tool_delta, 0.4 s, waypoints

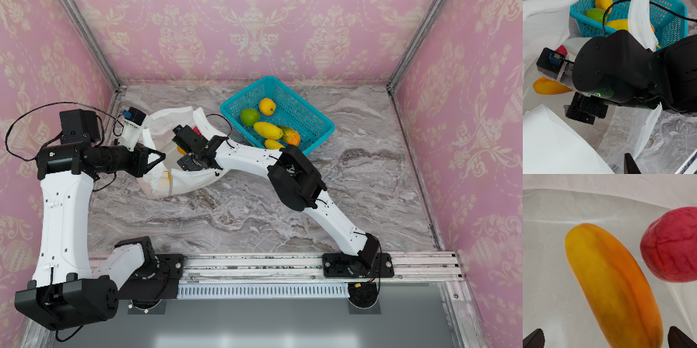R -210 820 517, -34 79 51, 72 -13 68, 88. L -257 613 390, 54 67 51, 81 -25 -53, 20. Camera 872, 1 88 48, 100 -1 0

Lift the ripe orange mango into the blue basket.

R504501499501502500501 L501499500500500500491
